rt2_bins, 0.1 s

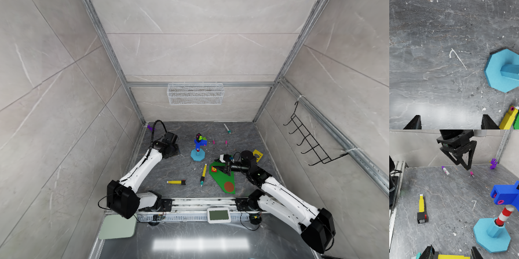R 181 -68 230, 27 92 -29, 96 -25 9, 37. L 287 203 186, 42 -7 -90, 24 -95 19, 56. Camera -122 65 910, 65 -1 -76, -1 -100 0

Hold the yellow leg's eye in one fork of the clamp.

0 128 129 125 126 137 126 155 127 128 128 127 129 128 103
